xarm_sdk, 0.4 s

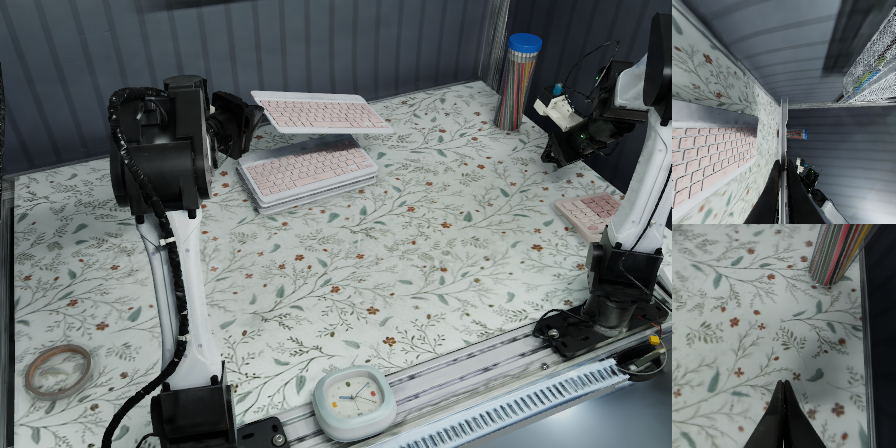R 347 -460 52, 62 9 -78, 14 -99 0, 0. L 522 73 174, 59 -79 -18, 1 -22 98, 4. Camera -378 298 712, 69 -29 -66, -38 -92 0
right.set_servo_cartesian([347.4, -459.7, 51.9, -179.7, -38.7, 7.7])
right.set_gripper_position(0)
left.set_servo_cartesian([521.9, 72.6, 173.7, 100.6, -6.9, 35.7])
left.set_gripper_position(40)

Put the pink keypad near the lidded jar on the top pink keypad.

right.set_servo_cartesian([347.3, -459.7, 48.8, -179.3, -38.5, 7.6])
left.set_servo_cartesian([520.0, 77.9, 145.9, 103.0, -5.5, 32.3])
left.set_gripper_position(0)
